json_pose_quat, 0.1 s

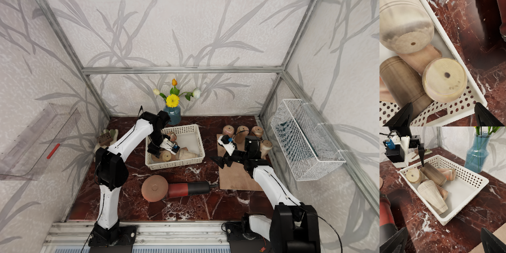R 319 -187 195, 52 76 -39, 82 -57 -3, 93. L 365 100 142, -3 -5 -100, -90 44 1, 78. Camera -91 -45 878, 64 -1 -76, -4 -100 -1
{"right": {"position": [0.319, -0.187, 0.195], "rotation": [0.265, -0.742, -0.378, -0.486], "gripper": 0.093}, "left": {"position": [0.365, 0.100, 0.142], "rotation": [0.025, 0.529, -0.848, 0.013], "gripper": 0.078}}

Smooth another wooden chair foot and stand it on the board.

{"right": {"position": [0.319, -0.188, 0.195], "rotation": [0.261, -0.743, -0.377, -0.488], "gripper": 0.095}, "left": {"position": [0.365, 0.100, 0.139], "rotation": [0.029, 0.527, -0.849, 0.012], "gripper": 0.077}}
